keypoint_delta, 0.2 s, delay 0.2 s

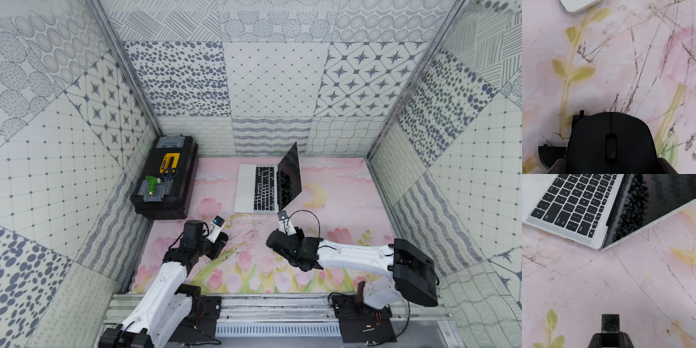R 105 792 353, -3 63 78, 95 -23 22, 13. L -171 840 328, 34 78 53, 84 0 -54, 56. Camera 907, 0 78 63, 100 0 0

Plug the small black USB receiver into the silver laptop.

R500500500512497503487503497 L491509544470495524540495480
